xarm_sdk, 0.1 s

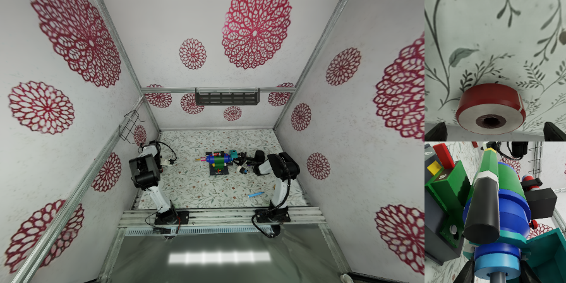R 356 -99 105, 27 96 -6, 20 1 98, 39. L 312 464 42, -7 22 -97, -97 -24 1, 89. Camera -137 65 878, 65 -1 -76, -2 -100 0
right.set_servo_cartesian([356.1, -99.0, 104.8, 93.7, -11.0, 163.4])
right.set_gripper_position(358)
left.set_servo_cartesian([312.1, 463.8, 42.2, 179.1, 13.4, -76.4])
left.set_gripper_position(817)

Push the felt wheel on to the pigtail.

right.set_gripper_position(0)
left.set_servo_cartesian([313.4, 467.8, 20.5, 179.8, 13.3, -75.9])
left.set_gripper_position(819)
